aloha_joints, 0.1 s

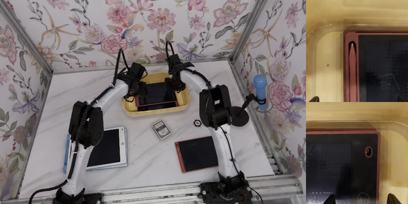R joints 17 139 118 -50 -1 13, 525 -153 36, 31 9 -95, 4 -100 -8, 49. L joints -30 138 119 -45 -9 -33, 505 42 59, 45 -7 -89, 5 -99 11, 76. Camera -84 -14 847, 55 -3 -84, -8 -100 -2
[-0.525, 2.414, 2.077, -0.793, -0.158, -0.579, 0.81, 0.291, 2.425, 2.068, -0.880, -0.017, 0.236, 0.53]

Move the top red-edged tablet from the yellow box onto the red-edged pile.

[-0.525, 2.414, 2.077, -0.792, -0.158, -0.579, 0.82, 0.290, 2.441, 2.049, -0.861, -0.022, 0.244, 0.53]
